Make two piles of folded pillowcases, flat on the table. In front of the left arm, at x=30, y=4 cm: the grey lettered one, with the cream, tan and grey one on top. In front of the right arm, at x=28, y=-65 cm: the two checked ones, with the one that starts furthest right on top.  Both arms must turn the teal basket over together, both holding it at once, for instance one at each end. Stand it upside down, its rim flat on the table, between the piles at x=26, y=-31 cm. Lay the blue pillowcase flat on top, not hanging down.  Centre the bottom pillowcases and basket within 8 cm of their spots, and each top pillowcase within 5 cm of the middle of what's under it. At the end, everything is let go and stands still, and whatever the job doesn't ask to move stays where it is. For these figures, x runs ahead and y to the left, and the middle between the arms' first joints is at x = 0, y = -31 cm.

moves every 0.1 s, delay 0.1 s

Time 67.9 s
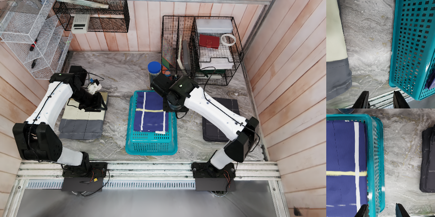C562 R513687349507594532600494497032 L430703354539592501592461500029

hold
hold
hold
hold
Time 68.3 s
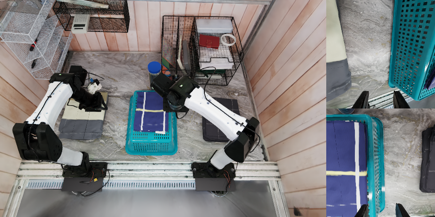C562 R513687349507594533600494497032 L430703354540592502592460499029

hold
hold
hold
hold
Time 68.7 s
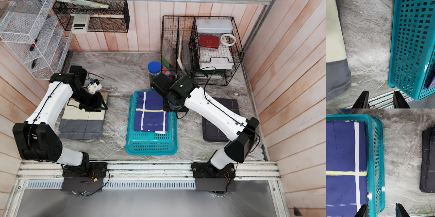C562 R513687349507594533600494497032 L430703354540592502592460499029

hold
hold
hold
hold
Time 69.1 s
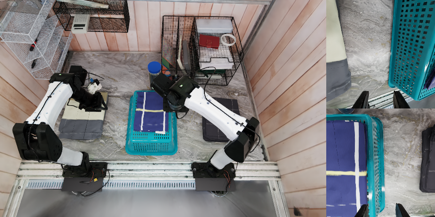C562 R513687349507594532600494497032 L430703354540592502592460499029

hold
hold
hold
hold
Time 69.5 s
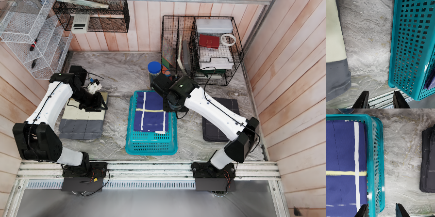C562 R513687349507594532600494497032 L430703354540592502592460499029

done
